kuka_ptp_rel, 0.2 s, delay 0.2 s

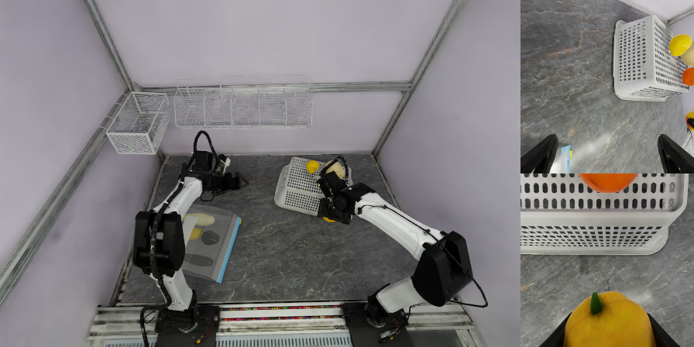R joints 26 88 69 -57 15 41, 307 -199 138, 34 -11 -93, -29 -96 0, 63. L joints -6 102 78 -31 35 -14, 429 156 163, 39 -63 -67, -21 -77 60, 95. Camera -116 78 886, 64 -2 -77, -2 -100 0

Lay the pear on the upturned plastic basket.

R: PTP_REL {A1 -0.52, A2 5.92, A3 8.83, A4 -2.69, A5 0.09, A6 -0.17}
R: GRIP(58.6)
L: GRIP(96.0)
